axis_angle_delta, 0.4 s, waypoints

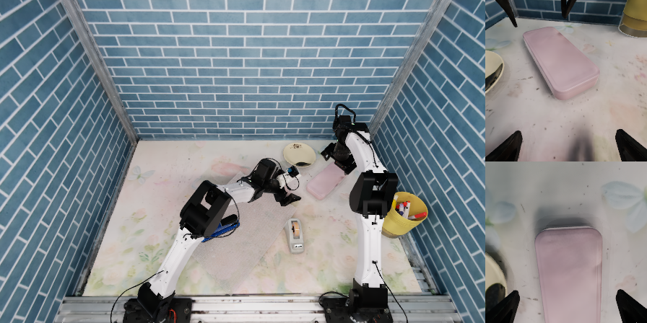R 518 -351 79, 16 -15 -98, -78 -63 -3, 93. L 427 -165 42, 18 -88 -45, -98 -21 2, 93. Camera -131 50 887, 64 0 -77, 0 -100 0

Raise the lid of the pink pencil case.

right position: -0.6 0.2 -0.5; rotation: -0.26 0.80 0.54 2.8; gripper: 9.3
left position: -0.1 0.0 0.1; rotation: -0.42 -0.82 -0.40 0.6; gripper: 9.3
